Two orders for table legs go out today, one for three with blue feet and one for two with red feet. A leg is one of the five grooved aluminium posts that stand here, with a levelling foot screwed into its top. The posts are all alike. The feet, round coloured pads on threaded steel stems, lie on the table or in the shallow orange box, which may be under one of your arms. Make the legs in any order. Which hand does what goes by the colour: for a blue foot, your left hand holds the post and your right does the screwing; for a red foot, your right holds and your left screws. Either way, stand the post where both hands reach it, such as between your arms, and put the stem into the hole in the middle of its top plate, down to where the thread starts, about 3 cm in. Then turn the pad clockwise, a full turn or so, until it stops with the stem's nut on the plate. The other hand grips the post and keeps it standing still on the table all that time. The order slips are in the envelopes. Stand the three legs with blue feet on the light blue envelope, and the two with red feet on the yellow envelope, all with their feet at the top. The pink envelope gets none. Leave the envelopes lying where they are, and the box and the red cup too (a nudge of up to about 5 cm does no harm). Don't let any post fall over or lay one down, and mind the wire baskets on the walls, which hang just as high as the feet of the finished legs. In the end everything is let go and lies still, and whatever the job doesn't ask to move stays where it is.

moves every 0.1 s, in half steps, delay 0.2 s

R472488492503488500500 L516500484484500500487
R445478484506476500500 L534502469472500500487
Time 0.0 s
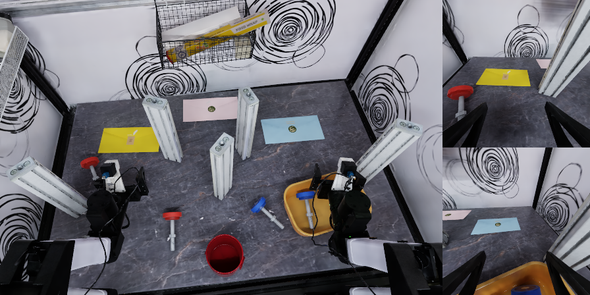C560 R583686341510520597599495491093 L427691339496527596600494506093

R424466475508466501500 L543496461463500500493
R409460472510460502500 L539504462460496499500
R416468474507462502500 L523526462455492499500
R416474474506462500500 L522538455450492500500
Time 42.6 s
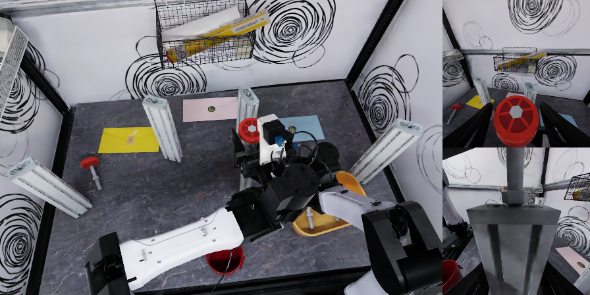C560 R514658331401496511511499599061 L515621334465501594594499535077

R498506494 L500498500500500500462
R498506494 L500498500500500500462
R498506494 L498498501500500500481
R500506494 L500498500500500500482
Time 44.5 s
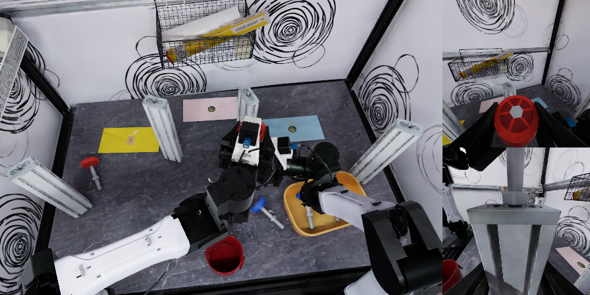C560 R514658331401496511511499599061 L517621334521501598598499479058

R499506493 L526502478503572500490
R499506493 L523502475503574500490
R498506491500494497490 L522502471503574500490
R498506491500494497490 L521502469503574500490
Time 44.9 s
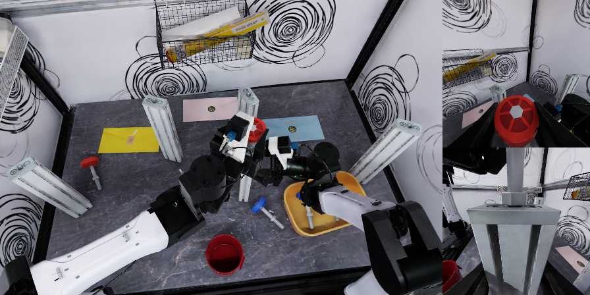C560 R514658331401496512512499599061 L518622334548502588588499452058

R498506491500494497490 L519502466503572500490
R497506490500494497490 L516502466503570500490
R497506490500492497490 L511502467503566500490
R498506491500494497490 L511502470502560499490
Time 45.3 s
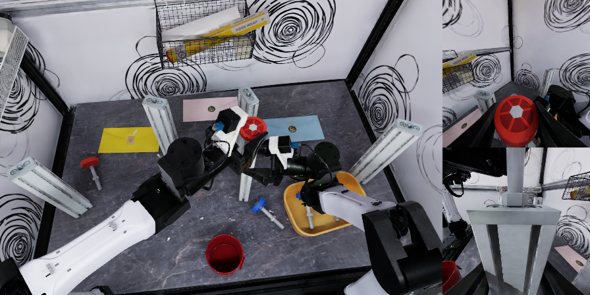C560 R514658331401496513513499599061 L519622334572502569569499428058

R499506493 L511502475502556499490
R499506493 L509502477500552500490
R499506493 L509502477500552500490
R499506493 L508502475500550500490
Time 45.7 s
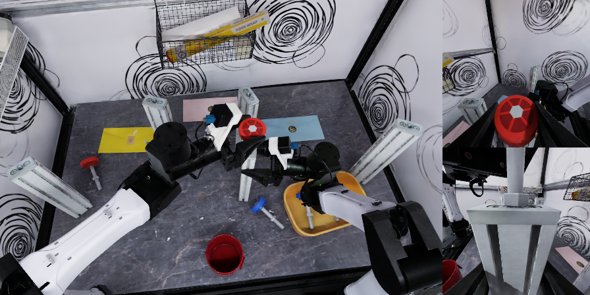C560 R514658331401496512512499599061 L520622332588501547547500412058

R499506493 L508502475500550500490
R498506491 L507502474500550500490
R498506491 L504502473500548500490
R498506491500494497490 L502502475500548500490
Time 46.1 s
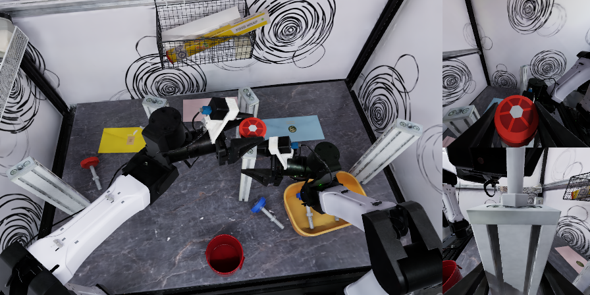C560 R514658331401496512512499599061 L520622332596501528528500404058

R498506491500494497490 L501502473500548500490
R498506491500494497490 L501502473500548500490
R498506491500494497490 L498502476500548500490
R498506488500492497490 L497504471500550500490
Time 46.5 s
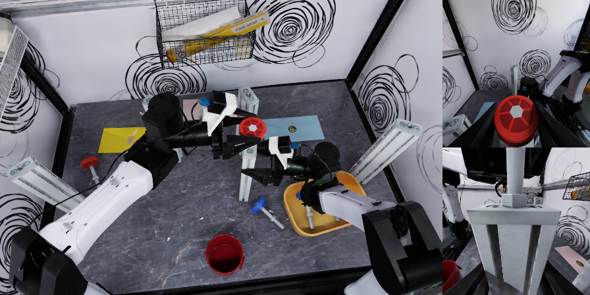C560 R514658331401496513513499599061 L520622332599501510510500401058

R496506485500490497490 L500500500500500500490
R495506481500488497490 L500500500500500500490
R495506478500486497490
R495506478500486497490 L499500496
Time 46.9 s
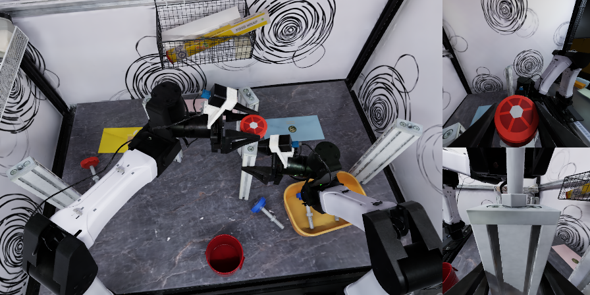C560 R515658333401496516516499599061 L520622333600501500500500400058

R494506477500486497490 L499500496
R497494487503492500490 L499498496
R500482497505498503490 L499494496
R500476497505498503490 L499494496500500500536
R500470497508498504490 L499494496500500500536
R500470497508496504530 L477498498500502500526
